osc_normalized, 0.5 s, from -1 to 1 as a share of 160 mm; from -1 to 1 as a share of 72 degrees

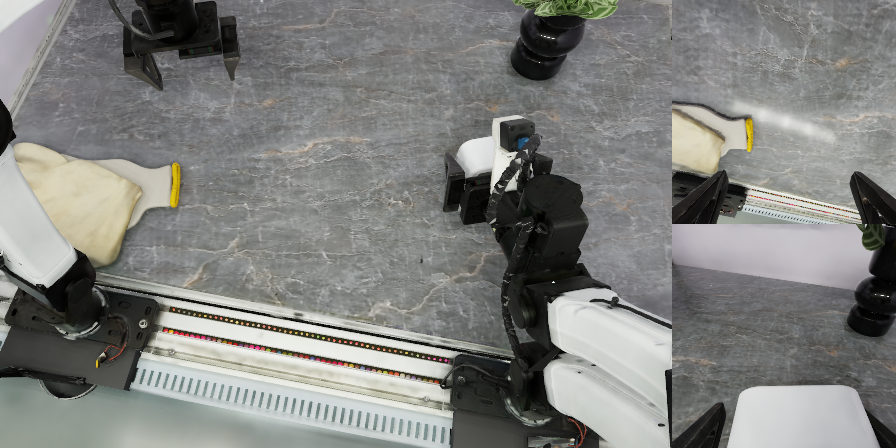R 288 -202 107, 90 32 -30, 34 -94 0, 90. L 311 199 165, -1 -1 -100, 33 -94 0, 90. Camera -104 -73 710, 39 8 -92, 18 -98 -1

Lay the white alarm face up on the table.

[-0.041, -0.054, 0.006, 0.003, -0.002, 0.002, -0.11, 0.000, 0.000, 0.000, 0.000, 0.000, 0.000, -1.00]
